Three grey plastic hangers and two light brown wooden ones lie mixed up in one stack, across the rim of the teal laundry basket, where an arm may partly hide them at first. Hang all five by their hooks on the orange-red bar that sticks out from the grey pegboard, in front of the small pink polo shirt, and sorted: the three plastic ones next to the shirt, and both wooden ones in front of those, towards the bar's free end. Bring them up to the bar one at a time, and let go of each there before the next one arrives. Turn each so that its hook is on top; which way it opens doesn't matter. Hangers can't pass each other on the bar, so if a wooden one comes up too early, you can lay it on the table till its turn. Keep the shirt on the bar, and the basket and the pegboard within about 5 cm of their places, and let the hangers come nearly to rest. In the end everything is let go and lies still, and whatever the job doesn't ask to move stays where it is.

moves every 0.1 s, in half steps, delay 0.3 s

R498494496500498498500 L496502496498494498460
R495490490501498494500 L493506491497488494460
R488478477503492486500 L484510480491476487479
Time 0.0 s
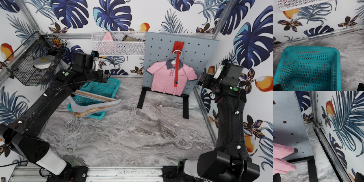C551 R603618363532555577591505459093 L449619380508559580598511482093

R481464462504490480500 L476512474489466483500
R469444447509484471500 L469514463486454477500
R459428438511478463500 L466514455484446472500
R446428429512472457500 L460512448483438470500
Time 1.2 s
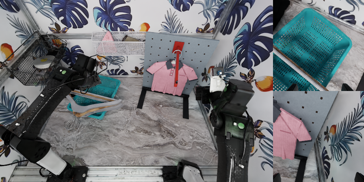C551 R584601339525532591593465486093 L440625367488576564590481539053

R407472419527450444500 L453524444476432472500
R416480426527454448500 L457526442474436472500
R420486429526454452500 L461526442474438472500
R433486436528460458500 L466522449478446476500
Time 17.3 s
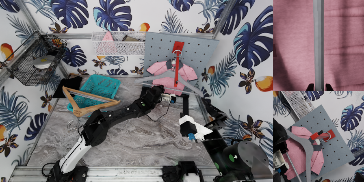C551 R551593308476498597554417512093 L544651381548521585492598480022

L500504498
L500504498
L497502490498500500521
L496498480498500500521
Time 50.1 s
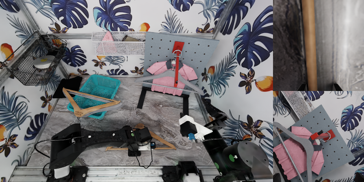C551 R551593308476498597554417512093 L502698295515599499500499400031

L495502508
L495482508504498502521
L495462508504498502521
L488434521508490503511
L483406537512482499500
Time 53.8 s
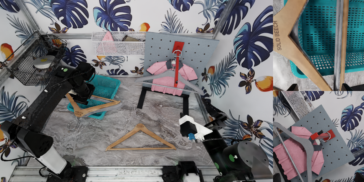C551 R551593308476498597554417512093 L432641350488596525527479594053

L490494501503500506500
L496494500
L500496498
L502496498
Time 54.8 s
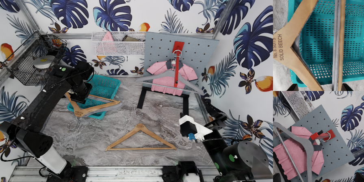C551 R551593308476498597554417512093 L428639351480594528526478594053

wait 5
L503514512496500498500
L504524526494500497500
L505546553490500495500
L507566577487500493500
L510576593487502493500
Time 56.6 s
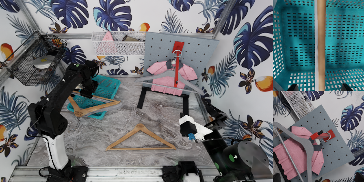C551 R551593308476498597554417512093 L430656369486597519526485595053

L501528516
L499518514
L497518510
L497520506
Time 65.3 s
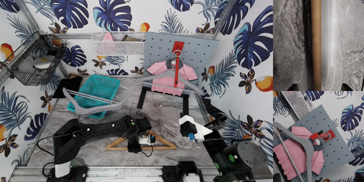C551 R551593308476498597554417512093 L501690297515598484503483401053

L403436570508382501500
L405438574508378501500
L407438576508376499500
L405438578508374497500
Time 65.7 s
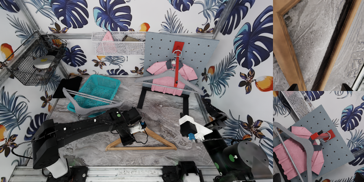C551 R551593308476498597554417512093 L490677306519598495541487410053

L399438573510374497500
L395436573510374497500
L391434571510374497500
L391428571512374495500
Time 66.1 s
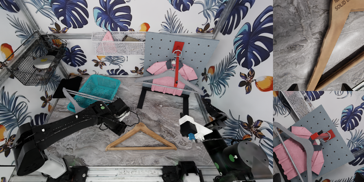C551 R551593308476498597554417512093 L476669318518598509585489448053

L393420571517374493500
L393418569519374492500
L392418567519374492500
L390420564517374493500
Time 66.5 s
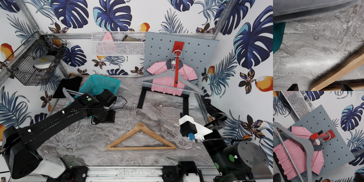C551 R551593308476498597554417512093 L460662329508598520599490506053

L396428561514380495500
L402444558510388497500
L414462546506404499500
L422468537506416499500
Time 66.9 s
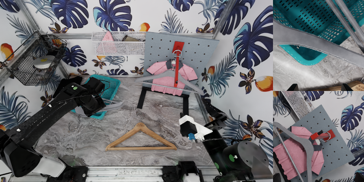C551 R551593308476498597554417512093 L445651340498596529578483561053

L440472525506436501500
L452474516506450503500
L467482507506468505500
L476486502504478504500
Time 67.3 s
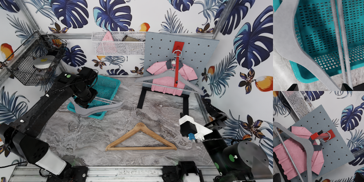C551 R551593308476498597554417512093 L434645349488595528542479588053

L482488500504486504500
L484488503504490504500
L484488505506492505500
L484488505506492505500
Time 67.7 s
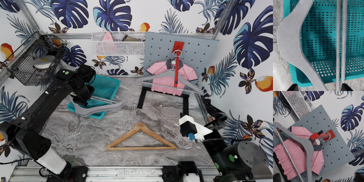C551 R551593308476498597554417512093 L431644351484595527530479593053

L488488505504494504500
L492490503
L496494502
hold
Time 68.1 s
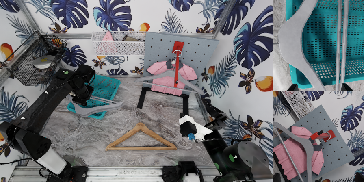C551 R551593308476498597554417512093 L429644351483595527527478594053

L500504498
L500504498
L502504498
L502504498
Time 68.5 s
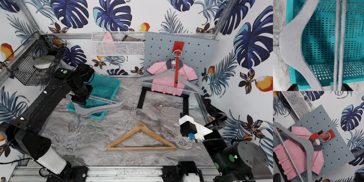C551 R551593308476498597554417512093 L429642351481594528526477594053

L500504498
L502504500
L502504498
L502504498
L500502498
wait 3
L505510512
L510522527
L515542554498500500500
L521556574
L524560589500502500500
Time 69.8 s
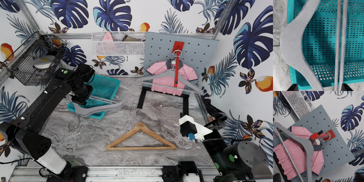C551 R551593308476498597554417512093 L429643351481594527526478594053

L526554595
L521542580506502497500
L516536564508502497500
L512534543508504497500
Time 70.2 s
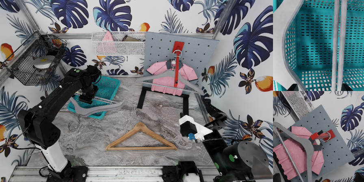C551 R551593308476498597554417512093 L431655360479595521526484595053

L511534535508504497500
L508538525506504497500
L506538523
L504526518
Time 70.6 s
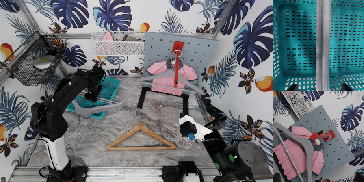C551 R551593308476498597554417512093 L433662368479595522526483595053

L505512516
L503504514
L503502510
L501502508
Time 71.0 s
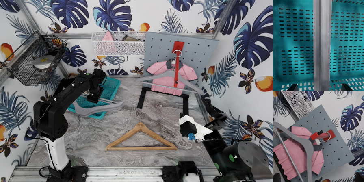C551 R551593308476498597554417512093 L434668370479595523526482595053

L502502504
L502502502
hold
hold
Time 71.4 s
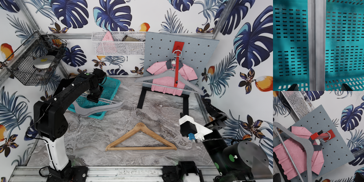C551 R551593308476498597554417512093 L434668371480595525527481594053

hold
hold
hold
L500500500500500500460
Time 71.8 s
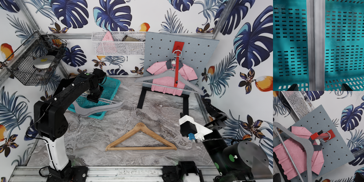C551 R551593308476498597554417512093 L434668371481595525527481594053

L500500500500498500460
L500500500500500500465
L500500500500498500486
L500500502500498500491
L500500502500498500492
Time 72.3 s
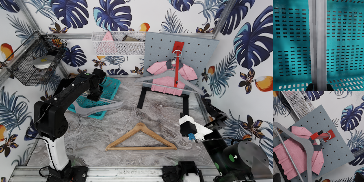C551 R551593308476498597554417512093 L434668371481595524528481594012

L502500502500500500492
L495480486492500503492
L491464469483500507492
L499428486499506514492
L508400503518514522492
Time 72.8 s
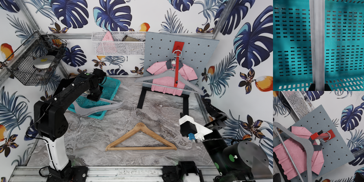C551 R551593308476498597554417512093 L434668371480595524528482594009

L531404485531534535492
L558418459538554548492
L572424438539568556492
L573416444547576554492
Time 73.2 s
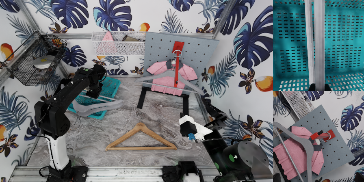C551 R551593308476498597554417512093 L435660372477594526531481593009

L564414462549576555492
L559420469549576557492
L560422475547576560492
L562422475547576562492
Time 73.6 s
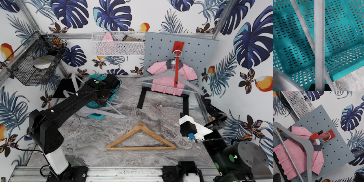C551 R551593308476498597554417512093 L448656360470585544562482576009

L569418472546574564492
L569412470546572564492
L569410468546568566492
L569410466546566568492
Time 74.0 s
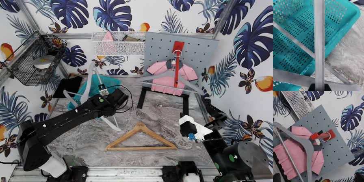C551 R551593308476498597554417512093 L461652351476566571594497535009

L571416464544562570492
L574420462542562572492
L576428461540560572492
L578434459538560570492
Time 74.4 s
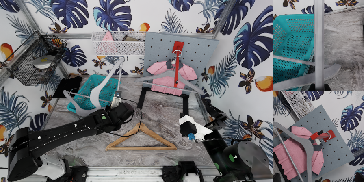C551 R551593308476498597554417512093 L474647344489549587596528496009

L582438461538562568492
L585442465538562566492
L593448470540564564492
L601456471541568562492
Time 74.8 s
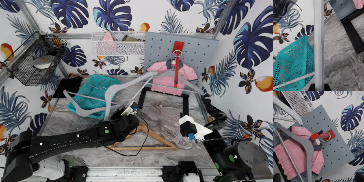C551 R551593308476498597554417512093 L486646337506536593571564471009

L609468472543570560492
L615476472545572560492
L616480480540560548492
L618482486533548535492
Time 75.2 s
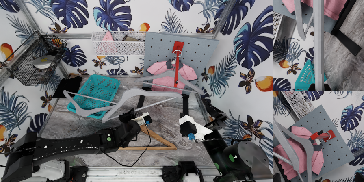C551 R551593308476498597554417512093 L497644333522529593536586464009

L619468493525532514492
L623446493518520496492
L603430493514514481492
L579430491510508477492
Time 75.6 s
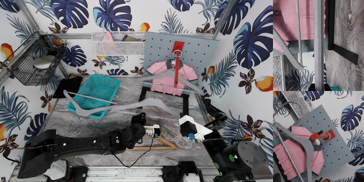C551 R551593308476498597554417512093 L514652331540530587489595472009

L545438492508506479492
L529444493506504478492
L517448493506502480492
L517448493506502480492
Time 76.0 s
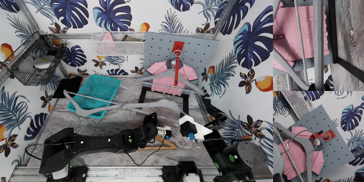C551 R551593308476498597554417512093 L527652331545528585484596477009

L517448493506502480492
L517448493506502480492
L515452493506502480492
L508462497503502484492
L502472500503500490492
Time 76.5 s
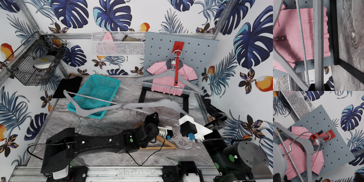C551 R551593308476498597554417512093 L529650330546526585485596478009

L500480500503500494492
L498484500
L498488500
L496492500
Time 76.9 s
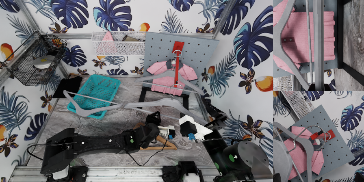C551 R551593308476498597554417512093 L531647330548522585491597480009

L496494500
L496492500
L496494500
L496496500
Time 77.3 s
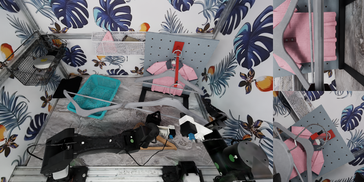C551 R551593308476498597554417512093 L531646330548521585492598480009

hold
L498504500
L500506500
L500508500
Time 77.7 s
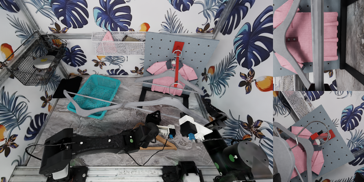C551 R551593308476498597554417512093 L531644330548520585493598481009

L500506500
L500506500
L500506500
L500506500
L505508510498502504492
L512508521498506504492
L519508538498506504492
L524506550498506502492
L527514561
L531526561498504504492
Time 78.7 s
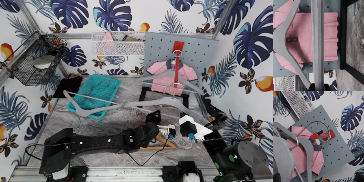C551 R551593308476498597554417512093 L531644330549520585493598480009

L533542559497504508492
L531552557497506510492
L529554561497506512492
L528554567495508512492
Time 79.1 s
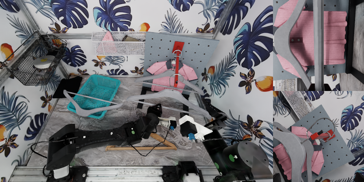C551 R551593308476498597554417512093 L533641339549519585495598481009

L531544581495506508492
L530538593497506508492
L529532601497502506492
L527530603498500504492
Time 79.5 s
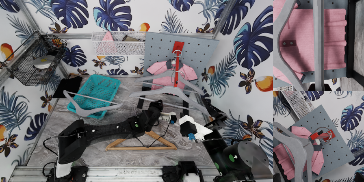C551 R551593308476498597554417512093 L537645349550521584492598481009

L524528587500502502492
L520530568500502502492
L514542547
L511550535495502506492
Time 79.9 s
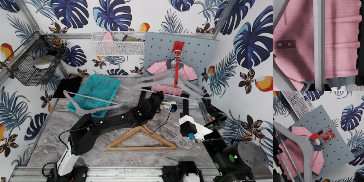C551 R551593308476498597554417512093 L540645363548519585494598482009

L508550523495502508492
L507546515495502506492
L507538511495504506492
L505534510496504504492
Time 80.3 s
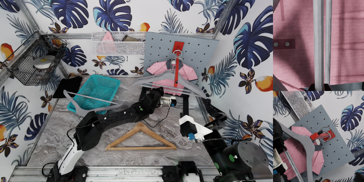C551 R551593308476498597554417512093 L541646372548517586496598483009

L505534510496502504492
L505534510496502504492
L503532510
L503522506
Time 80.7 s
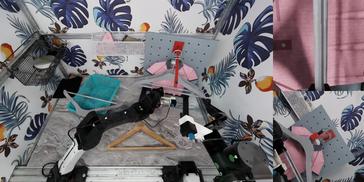C551 R551593308476498597554417512093 L541647373548518586495598483009

L502508502
hold
hold
hold
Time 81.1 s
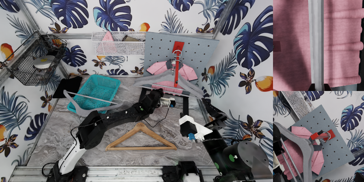C551 R551593308476498597554417512093 L541651374548520585493598481009

L500500500500500500524
L500500500500500500524
L500500500500500500519
L500504498
L500504498
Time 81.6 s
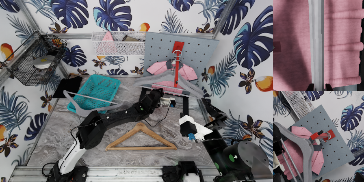C551 R551593308476498597554417512093 L542651374549520585493598481022

L500506498
L500506498
L497500490500500502521
L496496480500500502521
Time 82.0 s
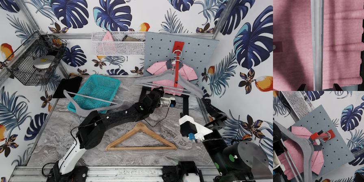C551 R551593308476498597554417512093 L542650374549520585493598481032

L493494471500500502512
L487486467
L486464453
L485438438505498492500
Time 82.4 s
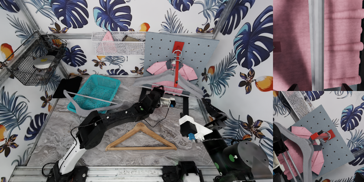C551 R551593308476498597554417512093 L541652374548521585492598481052

L471430425501492486500
L455428420498486480500
L425438439489468465500
L399446463482452452500
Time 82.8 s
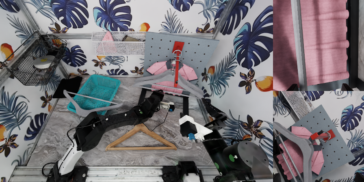C551 R551593308476498597554417512093 L540654368548524584489597479053

L373458485474436435500
L354472491468426427500
L342482492465420419500
L338488494465418415500
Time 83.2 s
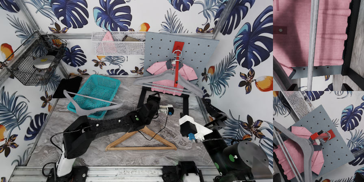C551 R551593308476498597554417512093 L533649358543524587501596473053

L334494497468416411500
L329502499468416411500
L330508493470416413500
L331514485469416415500
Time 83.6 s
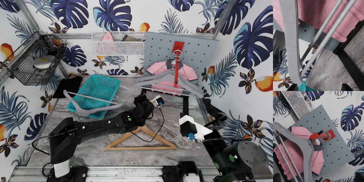C551 R551593308476498597554417512093 L512645357518528594552579467053

L332514475469414419500
L332510469471412421500
L332502465473408423500
L333498461473408425500
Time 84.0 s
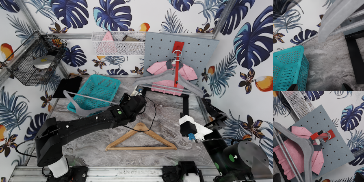C551 R551593308476498597554417512093 L490646359496541591590542486053

L333500455472406429500
L336502451470404433500
L344506446466404437500
L354508445463406438500
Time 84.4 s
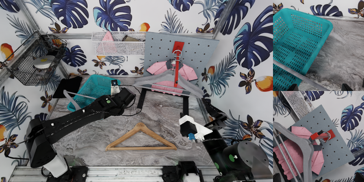C551 R551593308476498597554417512093 L468646358477558578596503526053

L372510444463416442500
L390508446463426444500
L416504448466442451500
L438502452470454457500
